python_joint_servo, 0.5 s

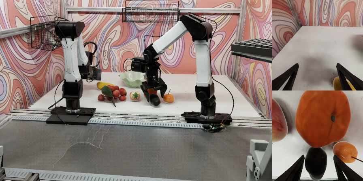R joints 65 98 57 -48 16 43, 161 -65 36, 24 -10 -96, 35 -92 18, 73. L joints 0 89 20 44 -10 -2, 376 329 76, 89 17 -42, 17 -98 -5, 95. Camera -1072 -108 503, 94 10 -33, 11 -99 0
right.servo_j([1.141, 1.712, 1.002, -0.845, 0.275, 0.743])
right.gripper.move(0.073)
left.servo_j([-0.008, 1.546, 0.340, 0.776, -0.174, -0.032])
left.gripper.move(0.095)

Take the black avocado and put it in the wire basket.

right.servo_j([1.130, 1.720, 0.988, -0.793, 0.280, 0.749])
